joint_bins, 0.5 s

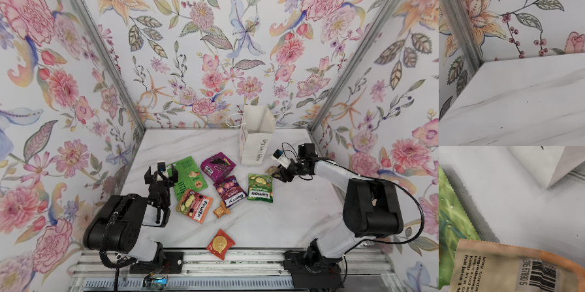R joints -2 98 59 -28 -29 -46, 373 -235 69, 36 49 -80, 77 -64 -5, 59. L joints -5 92 11 76 -20 12, 360 334 132, 96 27 -7, 25 -94 -23, 94. Camera -61 59 799, 64 0 -77, 0 -100 0

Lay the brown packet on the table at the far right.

118 157 156 147 149 165 152 128 128 128 128 128 128 255
